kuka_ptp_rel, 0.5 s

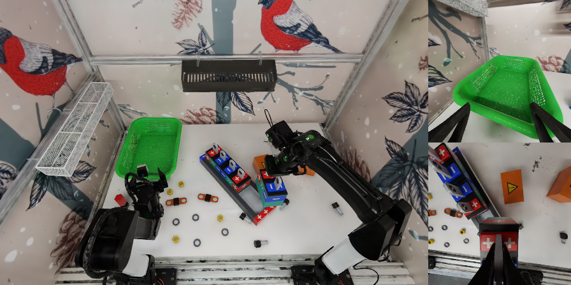R joints 31 91 95 -76 4 23, 304 -149 220, 28 8 -96, 11 -99 -5, 8. L joints -5 85 11 69 -24 -1, 354 340 135, 94 32 -12, 32 -95 -2, 90. Camera -111 72 887, 64 -1 -77, -2 -100 0

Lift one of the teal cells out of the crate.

R: PTP_REL {A1 -5.37, A2 -0.55, A3 -2.69, A4 -1.38, A5 2.96, A6 14.65}
R: GRIP(0.0)
